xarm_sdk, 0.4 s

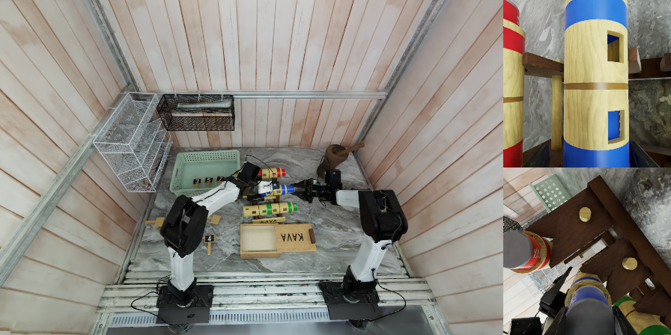R 406 -140 102, 31 90 -30, -58 -8 -81, 35. L 401 7 106, 42 -46 -79, -90 -7 -43, 62. Camera -118 62 904, 63 -1 -77, -2 -100 0
right.set_servo_cartesian([405.9, -140.1, 102.4, -110.5, 29.9, -29.4])
right.set_gripper_position(316)
left.set_servo_cartesian([400.6, 7.3, 106.5, -151.2, -26.3, -99.0])
left.set_gripper_position(565)

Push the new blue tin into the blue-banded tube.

right.set_servo_cartesian([405.9, -171.1, 104.1, -110.6, 30.8, -33.3])
right.set_gripper_position(210)
left.set_servo_cartesian([401.2, 15.8, 102.6, -152.5, -25.5, -97.3])
left.set_gripper_position(561)
